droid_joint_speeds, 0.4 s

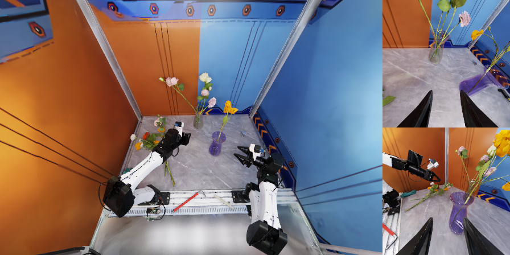R joints -27 30 19 8 -82 -1, 198 -219 252, 57 82 -1, 82 -57 1, 55. L joints -31 71 52 -6 2 -20, 339 87 239, 76 -50 -41, -40 -86 31, 49. Camera -133 59 878, 64 -1 -77, -2 -100 -1

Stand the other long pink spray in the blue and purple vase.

[0.00, 0.00, 0.00, 0.00, 0.00, 0.00, 0.41, 0.30, 0.23, 0.46, -0.88, 0.08, 0.00, 0.54]
